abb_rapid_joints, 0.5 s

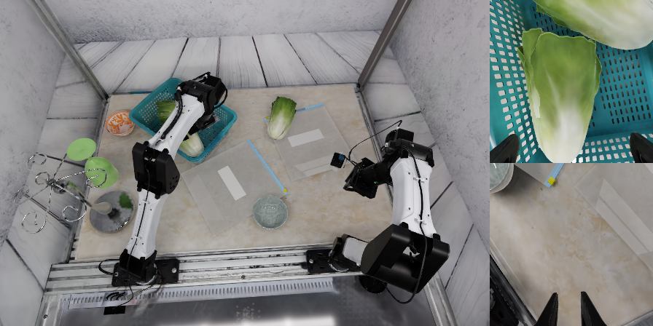R joints -24 72 61 -79 -20 -85, 201 -336 164, 16 29 -94, 87 -49 0, 23. L joints -27 140 139 -86 -24 -62, 463 153 128, 23 35 -91, 62 -77 -15, 96. Camera -96 2 912, 46 -3 -89, -6 -100 0
T_ROB_R: MoveAbsJ [-24.4,72.0,60.9,-78.6,-20.0,-85.3], vmax, fine, tool0;
T_ROB_R: g_MoveTo 22.9;
T_ROB_L: MoveAbsJ [-26.7,140.3,139.2,-85.6,-24.2,-61.7], vmax, fine, tool0;
T_ROB_L: g_MoveTo 95.6;

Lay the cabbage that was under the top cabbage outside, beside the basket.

T_ROB_R: g_MoveTo 23.7;
T_ROB_L: MoveAbsJ [-20.5,142.3,135.1,-81.7,-15.4,-56.9], vmax, fine, tool0;
T_ROB_L: g_MoveTo 96.1;
